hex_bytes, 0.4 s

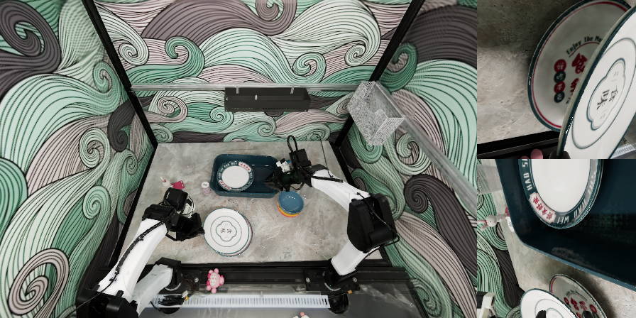R 128 733 479, -75 63 19, 60 77 -19, 25. L -145 765 272, 48 87 8, 84 -48 25, 4. Camera 884, 0 76 65, 100 0 0

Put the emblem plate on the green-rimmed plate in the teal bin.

5F085170E7D78107F9BCA80780E7F47FE80C808FFF
